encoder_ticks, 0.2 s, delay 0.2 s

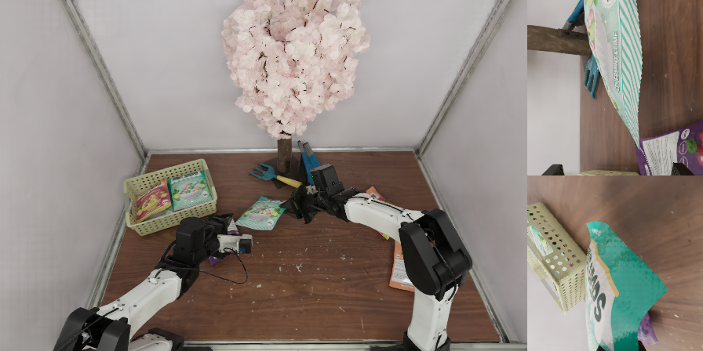R joints 28 111 76 -12 -30 81, 404 6 110, 28 72 -63, -54 -43 -73, 14. L joints -17 69 25 16 13 81, 329 167 124, 76 -46 -46, -53 -1 -85, 65. Camera -112 52 882, 64 2 -76, 0 -100 -2
2365,3309,2909,1916,1706,2972,14,1851,2828,2335,2224,2195,2971,65

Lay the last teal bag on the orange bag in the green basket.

2358,3287,2920,1925,1728,2979,0,1827,2822,2283,2388,2230,2975,66
